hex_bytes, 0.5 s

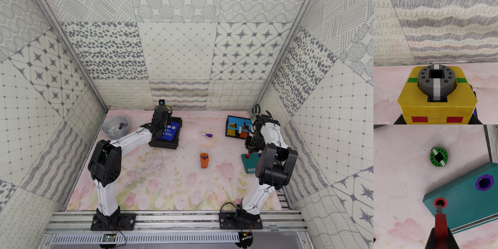R 373 783 439, 0 100 0, 90 0 -43, 11. L -136 689 638, -2 43 90, 100 5 0, 52. Camera 878, 0 78 63, 100 -1 0

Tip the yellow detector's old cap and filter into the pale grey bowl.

800800800800800800FFF8164CD950AB27C3722914
